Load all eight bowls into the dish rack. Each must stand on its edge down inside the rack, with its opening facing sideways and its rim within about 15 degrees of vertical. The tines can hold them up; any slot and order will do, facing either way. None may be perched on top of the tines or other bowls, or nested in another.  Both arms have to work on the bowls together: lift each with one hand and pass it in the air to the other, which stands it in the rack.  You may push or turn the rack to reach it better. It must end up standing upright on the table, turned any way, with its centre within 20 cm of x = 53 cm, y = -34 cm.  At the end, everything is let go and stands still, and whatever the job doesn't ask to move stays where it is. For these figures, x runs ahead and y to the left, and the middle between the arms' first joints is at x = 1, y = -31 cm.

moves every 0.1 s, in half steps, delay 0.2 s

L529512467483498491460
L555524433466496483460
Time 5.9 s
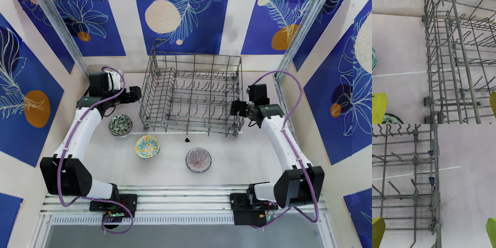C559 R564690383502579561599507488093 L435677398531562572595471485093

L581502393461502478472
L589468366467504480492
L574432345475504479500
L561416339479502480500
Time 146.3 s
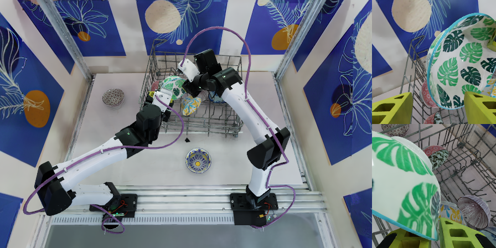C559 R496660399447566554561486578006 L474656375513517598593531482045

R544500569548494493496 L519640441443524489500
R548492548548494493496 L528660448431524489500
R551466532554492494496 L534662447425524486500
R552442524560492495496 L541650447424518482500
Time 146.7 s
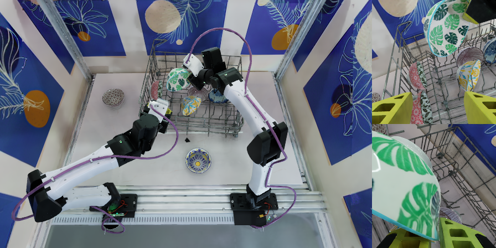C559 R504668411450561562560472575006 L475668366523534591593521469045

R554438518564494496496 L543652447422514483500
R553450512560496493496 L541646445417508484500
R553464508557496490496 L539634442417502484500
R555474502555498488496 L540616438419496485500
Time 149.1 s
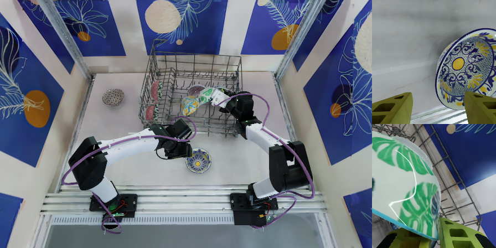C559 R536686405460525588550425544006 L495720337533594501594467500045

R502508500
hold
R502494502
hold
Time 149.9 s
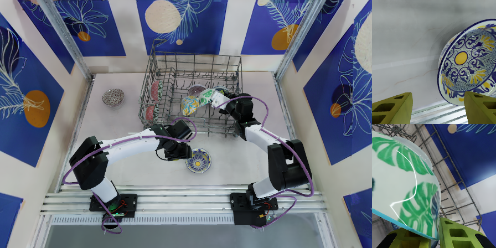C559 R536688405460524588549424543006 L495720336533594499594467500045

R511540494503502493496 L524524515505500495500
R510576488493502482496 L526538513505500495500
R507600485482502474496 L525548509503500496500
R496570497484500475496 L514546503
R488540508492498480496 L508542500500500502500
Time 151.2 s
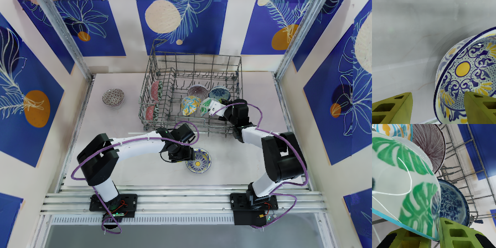C559 R537703404464535586538421548006 L498727336534594499594466500045

R489496504 L498514500
R493496503 L500508502
hold
hold
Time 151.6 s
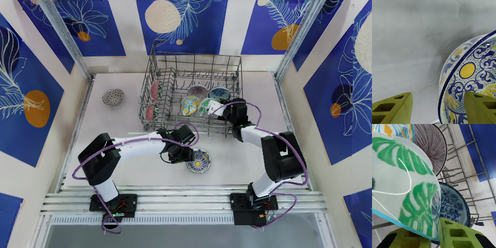C559 R536703405464536586537421549006 L498729336533594499594467500045

hold
hold
hold
hold
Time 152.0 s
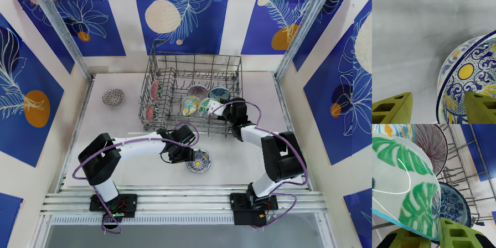C559 R536703405464537586536421550006 L498729336534594499594466500045

hold
R504512501494502487496 L498500500500500502460
R508524500489506473496 L498500500500500502460
R504526501486506465496 L498500500500500502475
R502526500487506463496 L498500500500500502494
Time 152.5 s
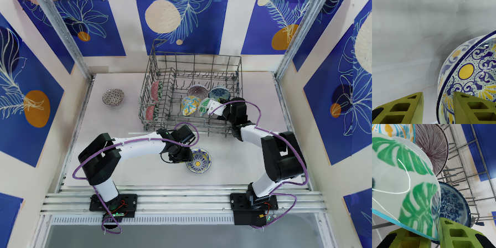C559 R536703405465539585534421550006 L499729336534594499594466500016

R502526502487506463496 L496500499500500502495
R504526503487506463496 L496500499500500502495
R499518504490506468496 L496500499
R495510505491504472496 L496502499
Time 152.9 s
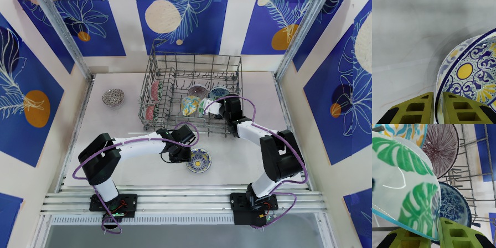C559 R534704406473547584522418553006 L499729336534594499594466500006

R495506505494502478496 L496502499
R497506504495502485496 L496502499
R496506501496500489496 L496500499
R494506499497500493496 L496500499
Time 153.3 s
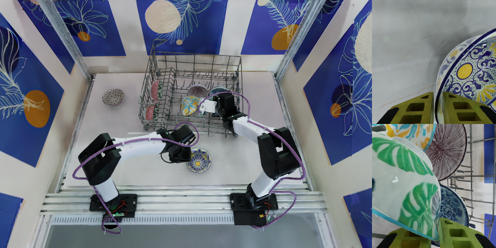C559 R532704408480552583512417554006 L499729336534594499594466500006

R494506499 L496500499
R496506497 L496500499
R496504497 L496500499
R496504497 L496502499
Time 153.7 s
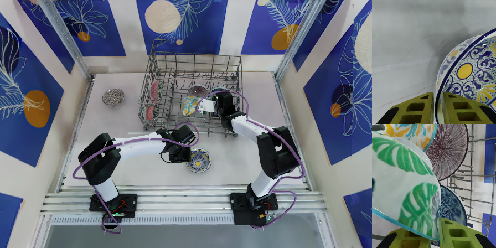C559 R532704408482553583510417555006 L499729336534594499594466500006

R496504497 L496502499
R496504497 L496502499
R496504499 L496500499
R496504499 L496502499
L496502499
L496500499
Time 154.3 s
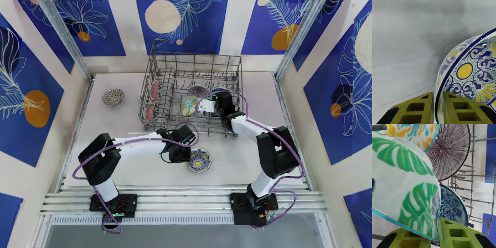C559 R531705408483553583509417555006 L499729336535594499594465500006

L496502499
L496502499
L496502499
R500496500500500500526 L483482491496500509495
R504494503500500500526 L470464484493502515495
R506496503500500500518 L471424503507506507495
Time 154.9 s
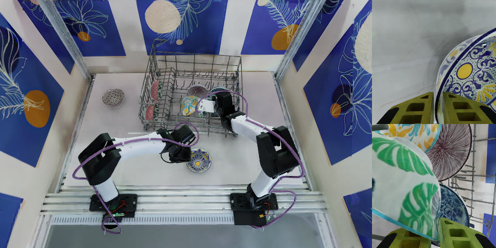C559 R531704408483553583509417555009 L499729336535594499594465500006

R513508498 L466392520520512504496
R528510481494500497500 L463352546538516491496
R541508467493500497500 L466314571555518478496
R553502459489500494500 L459296586570518473496
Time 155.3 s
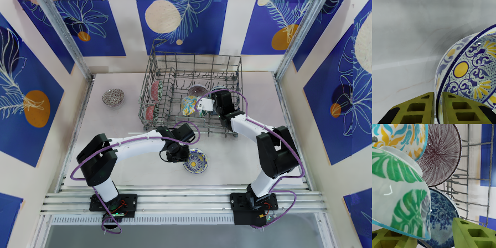C559 R530702409481552584510416554030 L494724335526596499596474497005

R560500452487502493500 L449296586578518476496
R560496454485504491500 L438306580583518483496
R551496457483504493500 L432310577585516490496
R543496453478506498500 L427312574591510495496
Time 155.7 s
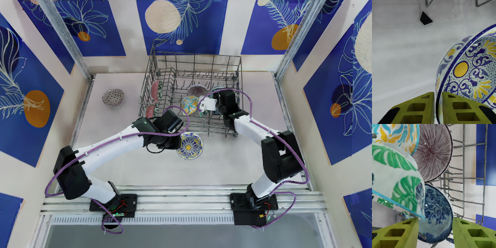C559 R532697407479551584510416553030 L487700346536590524593468482005

R540492453473510503500 L427306572594508498496
R525476456473514515500 L428306568598502500496
R512462458470518527500 L432302570601498503496
R496464455465522534500 L437302574605492504496
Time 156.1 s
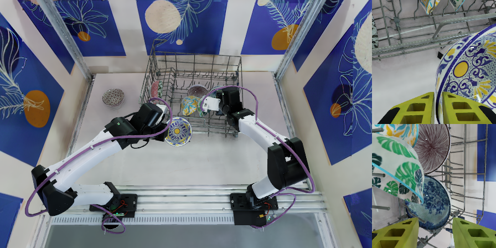C559 R534693403479555581511419558030 L475681354535579551592480467005

R485472450460522539500 L439302574605486506496
R470480441455524542500 L448318570599480507496
R462490434451524544500 L454338562593476505496
R460494431445526543500 L469362557581474503496
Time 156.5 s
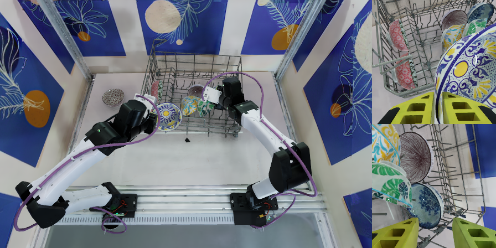C559 R531682401475558578529428563030 L465664362529557577593503463005

R462498430443528542500 L480374549573476500496
R464506430440530539500 L496384544568476495496
R465518426434530534500 L511398541562478494496
R467520427436528528500 L525424537552480492496
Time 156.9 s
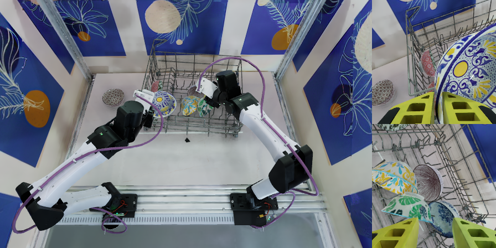C559 R519670394464562570552451570030 L461656370514535593594526476005

R471514427440526525500 L530440534547482489496
R482512433450524519500 L536454527541486487496
R491510439455520514500 L537462521536490484496
R499514451464516507500 L535464519530496483496
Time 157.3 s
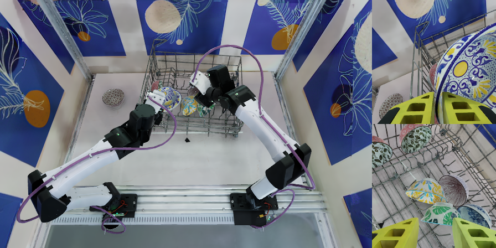C559 R511665387458567561564473572030 L467659375508526596592536483005

R503518462469512504500 L533464520526500482496
R510526471476510499500 L516450523524498480496
R512528478478508496500 L501438525523494478496
R516534483481506492500 L494428519523494476496
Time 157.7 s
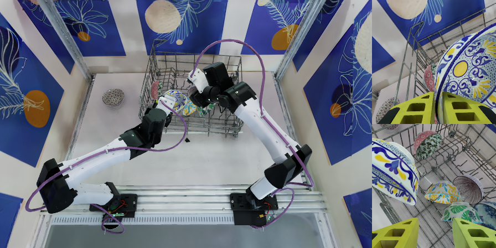C559 R507660381454569557569487571030 L474667378506524597589542484005

R515534485483504493500 L495424513523496476496
R517536487485504491500 L494422511523496474496
R516536489485504491500 L494422511523496474496
R518536489485504491500 L494422511523496474496
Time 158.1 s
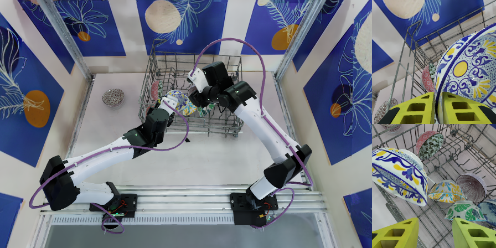C559 R506659381454569556570489571030 L475668379506524597589543484005

R518536489485504491500 L494424511523496476496
R516532491487504491500 L494426509521496477496
R513526494491502494500 L497434506520498479496
R511520498495502495500 L498440502516498483496
